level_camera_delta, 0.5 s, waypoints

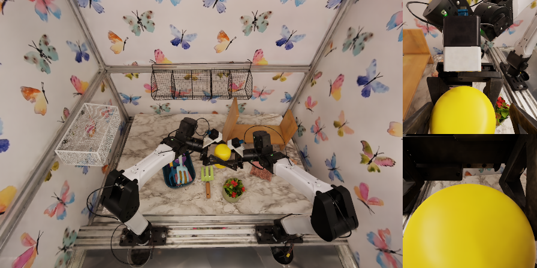R 102 670 393, -95 30 11, 12 1 99, 71. L 88 618 385, 95 28 -11, -12 -2 -99, 93. Camera 902, 0 79 62, 100 0 0

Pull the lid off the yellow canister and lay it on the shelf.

R500500500500500500459 L506503507500496501500
